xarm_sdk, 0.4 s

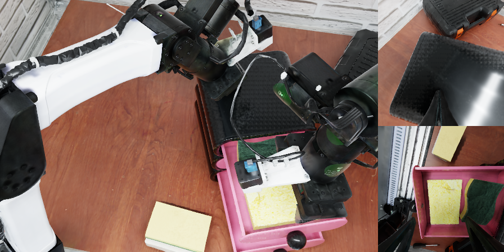R 161 -99 208, -7 14 -99, 94 33 -2, 82. L 368 16 201, 37 -50 -79, -80 -60 0, 0. Camera -101 24 766, 53 9 -84, 18 -98 1
right.set_servo_cartesian([160.7, -99.3, 208.3, -179.1, -9.1, 109.4])
right.set_gripper_position(748)
left.set_servo_cartesian([368.0, 15.8, 200.9, 179.9, -38.2, -53.4])
left.set_gripper_position(0)

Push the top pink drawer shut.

right.set_servo_cartesian([162.3, -97.7, 208.1, -179.6, -9.2, 109.5])
right.set_gripper_position(759)
left.set_servo_cartesian([365.2, 18.4, 190.0, 179.7, -35.8, -53.2])
